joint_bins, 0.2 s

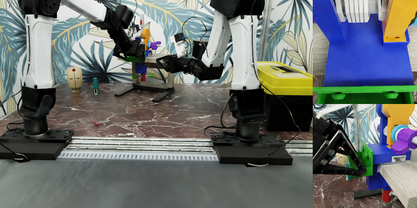R joints 23 103 33 73 -32 2, 372 -56 191, 58 81 5, 81 -58 -2, 44. L joints -31 99 77 -19 -7 -6, 432 66 189, 68 -29 -67, -39 -92 0, 83. Camera -658 -73 354, 95 4 -32, 4 -100 0

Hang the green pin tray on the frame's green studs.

128 128 128 128 128 128 119 128 128 128 128 128 128 189
